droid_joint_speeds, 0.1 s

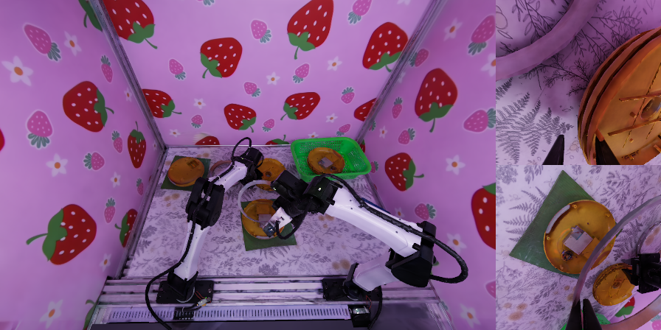R joints 55 87 87 -71 2 -82, 206 -42 213, 24 24 -94, 66 67 34, 3. L joints -29 132 108 -45 4 -69, 460 37 41, 28 -23 -93, 57 -73 36, 28. Camera -118 77 874, 64 -1 -77, -1 -100 0

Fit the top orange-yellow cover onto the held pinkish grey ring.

[0.00, 0.00, 0.00, 0.00, 0.00, 0.00, 0.99, 0.00, 0.00, 0.00, 0.00, 0.00, 0.00, 0.70]
